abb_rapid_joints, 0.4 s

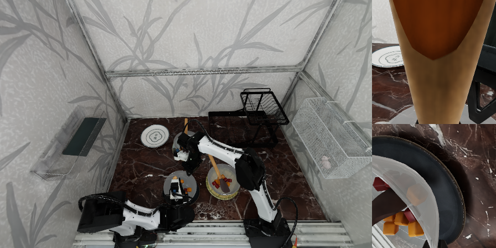R joints 47 124 107 -73 -20 -3, 242 43 91, -25 24 -94, 72 -60 -35, 6. L joints -85 80 17 32 -84 -32, 184 101 141, 100 0 -5, 0 -100 3, 17. Camera -132 36 904, 67 1 -75, -3 -100 -4
T_ROB_R: MoveAbsJ [47.3,124.2,107.0,-72.8,-20.3,-2.9], vmax, fine, tool0;
T_ROB_R: g_MoveTo 6.4;
T_ROB_L: MoveAbsJ [-85.3,80.2,17.3,32.3,-84.4,-32.3], vmax, fine, tool0;
T_ROB_L: g_MoveTo 16.7;

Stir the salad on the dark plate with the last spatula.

T_ROB_R: MoveAbsJ [47.3,124.2,107.0,-72.8,-20.3,-2.8], vmax, fine, tool0;
T_ROB_R: g_MoveTo 1.7;
T_ROB_L: MoveAbsJ [-89.1,72.0,13.1,32.9,-82.5,-14.0], vmax, fine, tool0;
T_ROB_L: g_MoveTo 0.0;
